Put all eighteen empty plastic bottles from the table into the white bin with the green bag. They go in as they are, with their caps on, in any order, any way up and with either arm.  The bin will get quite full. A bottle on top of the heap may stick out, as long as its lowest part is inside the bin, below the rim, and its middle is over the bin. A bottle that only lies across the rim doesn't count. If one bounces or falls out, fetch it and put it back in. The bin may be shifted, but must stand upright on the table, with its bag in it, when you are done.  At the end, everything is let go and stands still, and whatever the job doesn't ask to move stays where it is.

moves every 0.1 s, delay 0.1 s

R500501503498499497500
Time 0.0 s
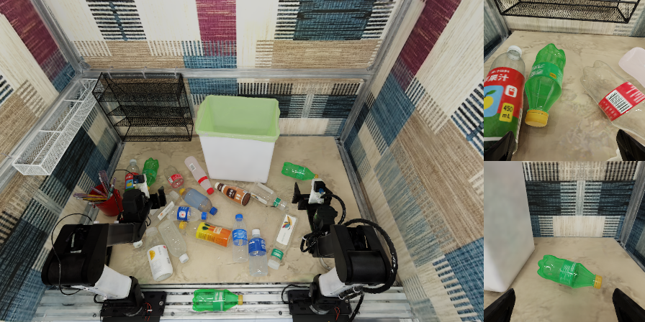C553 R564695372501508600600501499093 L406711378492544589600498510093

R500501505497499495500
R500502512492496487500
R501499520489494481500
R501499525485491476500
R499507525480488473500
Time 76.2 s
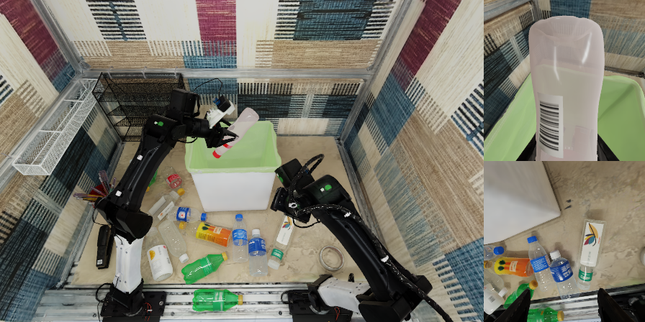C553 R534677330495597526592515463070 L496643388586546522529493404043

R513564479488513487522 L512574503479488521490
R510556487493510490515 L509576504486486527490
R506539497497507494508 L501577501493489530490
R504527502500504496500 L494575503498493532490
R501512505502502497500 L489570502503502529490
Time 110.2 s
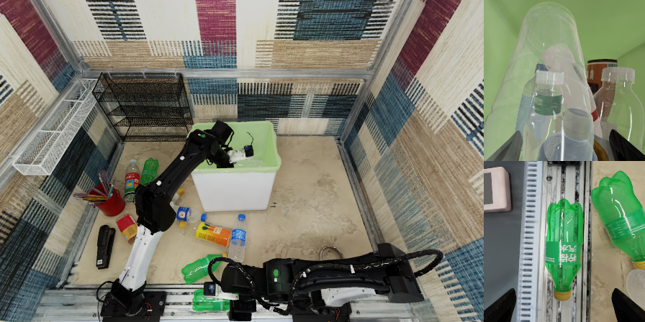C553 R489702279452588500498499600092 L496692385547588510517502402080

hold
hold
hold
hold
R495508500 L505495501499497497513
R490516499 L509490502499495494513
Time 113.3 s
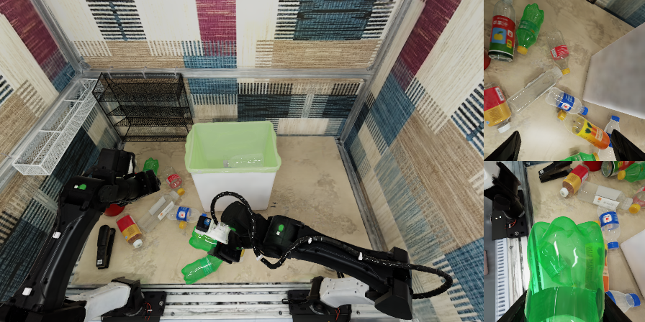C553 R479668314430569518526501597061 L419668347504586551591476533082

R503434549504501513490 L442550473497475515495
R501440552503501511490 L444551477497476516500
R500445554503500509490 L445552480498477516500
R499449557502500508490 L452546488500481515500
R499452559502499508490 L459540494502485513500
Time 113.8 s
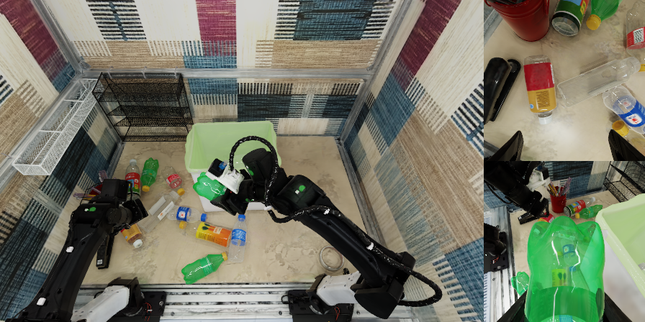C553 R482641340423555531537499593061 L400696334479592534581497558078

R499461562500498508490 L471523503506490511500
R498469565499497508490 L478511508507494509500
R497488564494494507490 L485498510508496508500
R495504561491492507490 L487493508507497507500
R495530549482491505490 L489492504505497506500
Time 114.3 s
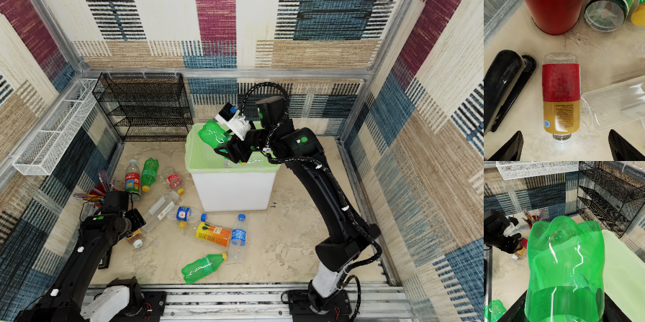C553 R485627370418545535541502591061 L395705335473590535577499563078

R495548539476490504490 L490492502503497506500
R495567526470491500490 L490492500502497506500
R495578518467493496490 L490493500502497506500
R497584509475495487490 L492493500502498505500
R499584505484495481490 L494494500502498503500
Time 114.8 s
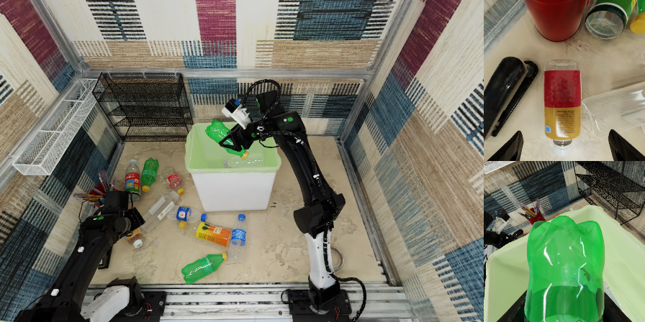C553 R485651386419556516538530587061 L393704335469588535576501565078

R509574501499492474490 L497495500
R515564500511488469490 L498497500
R519553498518481467490
R522546497521477467490
R522541497518476470490
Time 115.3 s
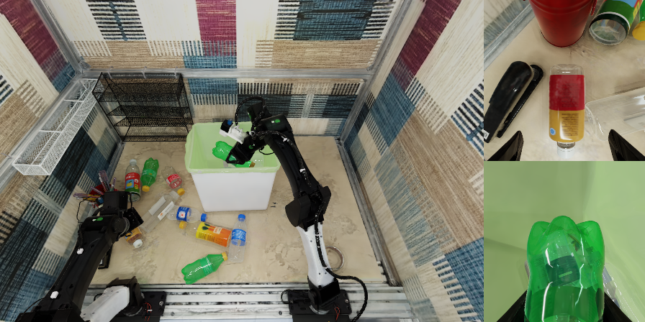C553 R491671386440579514535510593061 L392704335467587536576501565078

R522538496514477473490
R517528495509481480490
R511524495505484485490
R505519494502489490523
R501516494499492493523
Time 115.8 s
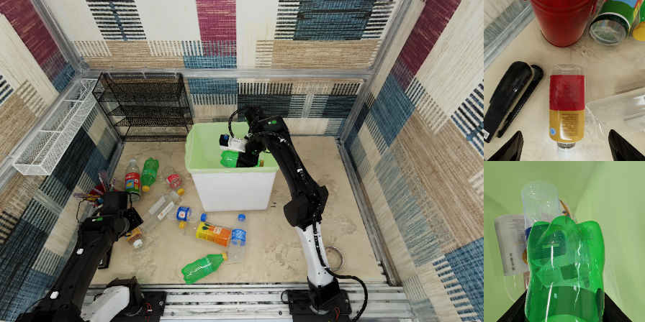C553 R498678386457589516516490598063 L392703335467587536576501566078

R498515494498495496519
R497511495498496497500
R496511495497497498500
R496507496498497499500
R496506496498497499500
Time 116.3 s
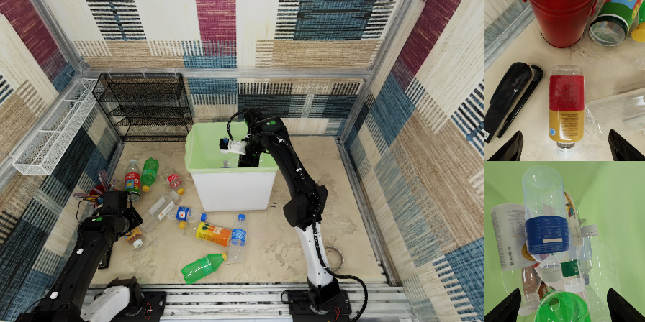C553 R498680385459590514512490599082 L392703335467587536576501566078

R498506498
R499506499
R500506499
R500503499
hold
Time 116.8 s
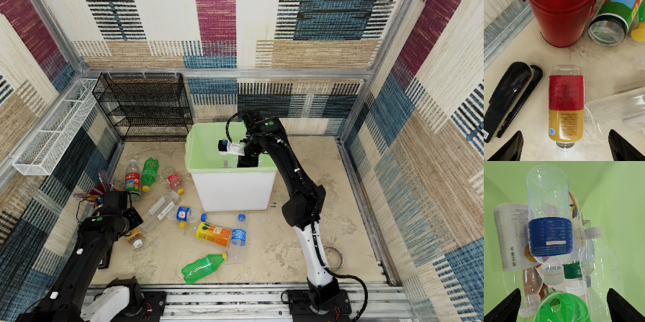C553 R498681385460591513511491599082 L392703335468587536576501565078

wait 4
R498499501499504502500 L497507504
R496496502498507504500 L494515507500501501500
R491488505496516509500 L488530515500503501500
R486475509496524514500 L484545519499504501500
R483466511493532520500 L483553521499504501500
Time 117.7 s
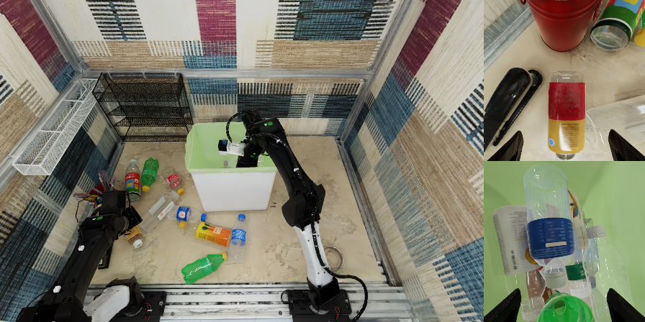C553 R496682386457590512525499597082 L388712338467588534575502566078

R482457511491536524500 L484549525502505501500
R482445508490537528500 L489535525504505501500
R482432507490537531500 L491524522505504501500
R483419497491533533500 L496515515505504501500
R485410488492529535500 L498513508503503501500
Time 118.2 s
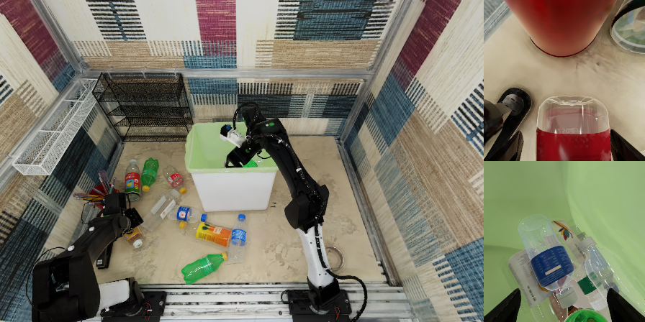C553 R491673387443580519558522579082 L384722345468588536576501565078

R490408468499518531500 L500512503501502501477
R492406453508509526500 L500513500499502500477
R494413437518498519500 L501511497499501500463
R496421430526492515500 L502509495498501500474
R500441427529488509500 L509504494498501500476
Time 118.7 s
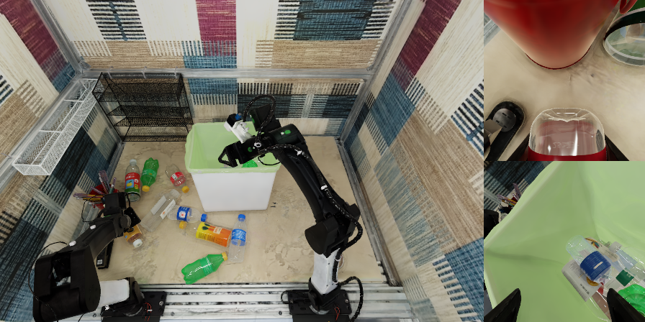C553 R488649366428565526558535573082 L383723347468586539577500564054

R502456427531486504500 L514498495497501500477
R503476436530487500500 L527481497498503499477
R504491445527488498500 L537463501500504499490
R505513461520490495500 L542443508505509498490
R503527472515492493500 L542436510507514497490
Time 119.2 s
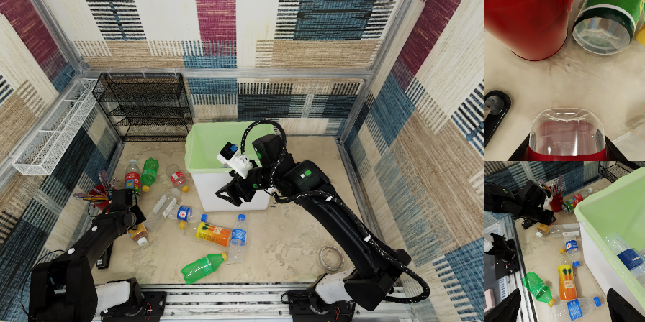C553 R487646336424561523539514591082 L395712350473585544582496557054

R499546485508494490506 L539436508507519495490
R496559493503496489506 L540439509507524494490
R493565502501498488506 L542440511508528494490
R489568508500499488500 L545439514509531494490
R480569512502499485500 L547437517510533494490
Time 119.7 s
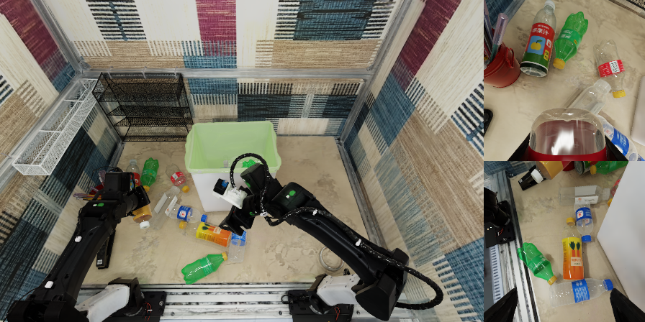C553 R487675328437577511533513593090 L409682357493577563593482532054

R474569513505498483500 L549435519511533494490
R471558513509498486500 L552436520511534495490
R473549513512498489500 L554439521511534495490
R481531514512500495500 L556441521511533496490
R485517515511501500500 L557441522511533496490
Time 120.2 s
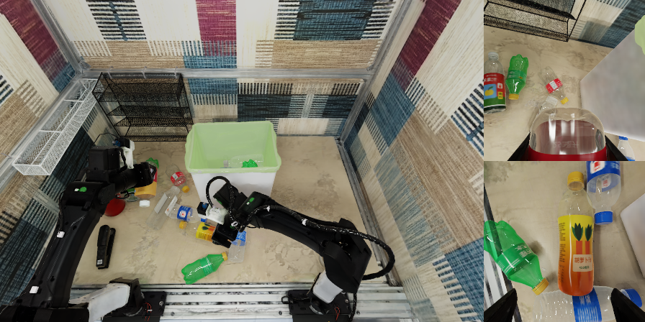C553 R479703328457590506530508595090 L425653366523564573596473493054

R491504515510502503500 L562443523511532496490
R492496513508501504500 L565446523511532496490
R494494511507501503500 L571455524510531496490
R495494509506501503500 L574460524509530496490
R495494508506501503500 L579473526508529495490
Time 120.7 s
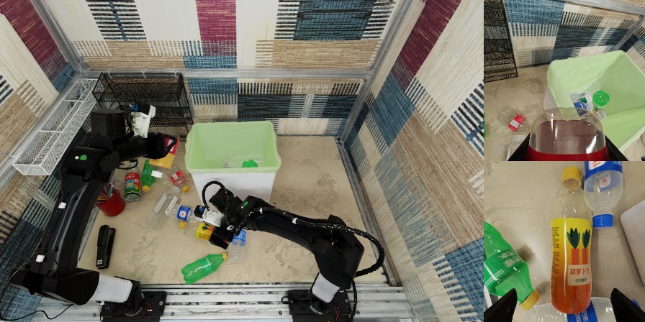C553 R478705330457590510530504595090 L450628376553550568585472454054

R495494508505501503500 L581482528507529495490
R497495506504501502500 L582501528505529496490
R498496504503501501500 L582512529504529497490
R499497502 L577534520500530499490
R500497500 L573548512498530501490
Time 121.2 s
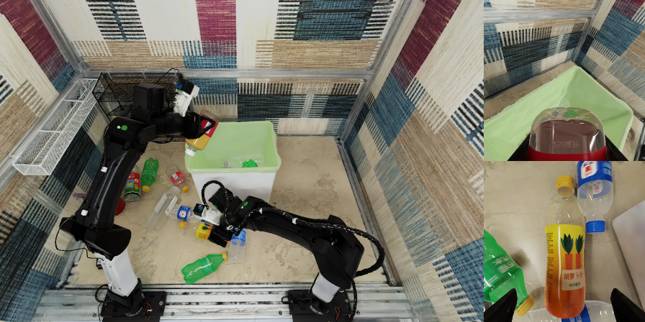C553 R476704332456589514531500595090 L481626388576543549563472427054

R500497500 L564564502492527503490
R501498500 L559570498489524504490
R500497499 L552572496489518506490
R500498499 L546571496490514507490
R500498499 L538564495501515511490
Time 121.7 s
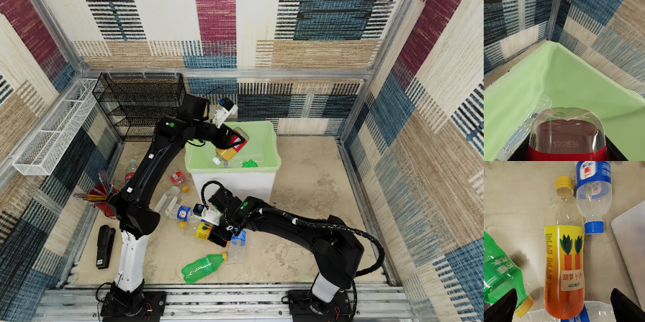C553 R476704332456589515531500595090 L501652389581554523546465418054

R501498500 L533560496511518513490
R501498500 L527551498521522515490
R501498500 L523545500527525515490
R501498500 L518538501527524514490
L514530501525523512490
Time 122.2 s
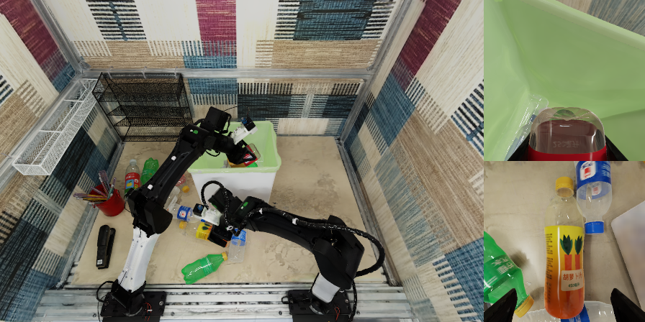C553 R476704332456588515531499595090 L510668387576563515528489405054

L511520500520518508490
L510515500515514505490
L509515499509510504528
L508514499505507502528
L508514499502505502522
